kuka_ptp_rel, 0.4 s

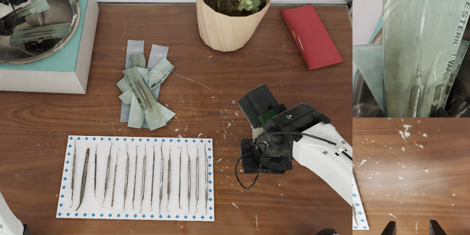R joints 28 81 57 -62 -1 29, 205 -198 88, -1 0 -100, -3 -100 0, 35. L joints 17 134 125 -44 35 81, 585 389 163, 64 -41 -66, -77 -37 -52, 47. Camera -2 -1 850, 40 -1 -92, -1 -100 1

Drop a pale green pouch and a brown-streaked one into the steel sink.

R: GRIP(35.6)
L: PTP_REL {A1 0.00, A2 0.02, A3 0.01, A4 -0.05, A5 -0.08, A6 0.10}
L: GRIP(78.6)
